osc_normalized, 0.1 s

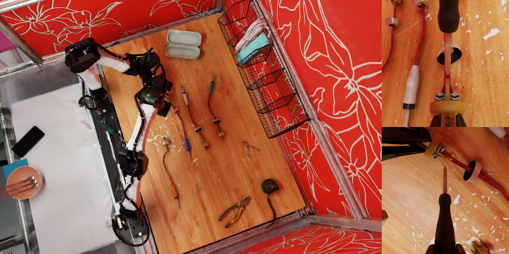R 264 96 132, 10 14 -99, 70 -71 -3, 18. L 308 192 47, 42 -69 -59, -84 -4 -55, 14. Camera 246 -350 1400, 9 24 -97, 94 -33 1

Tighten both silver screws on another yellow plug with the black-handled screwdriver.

[0.000, 0.000, 0.000, 0.000, 0.000, 0.000, 0.90, 0.000, 0.000, 0.000, 0.000, 0.000, 0.000, 0.85]
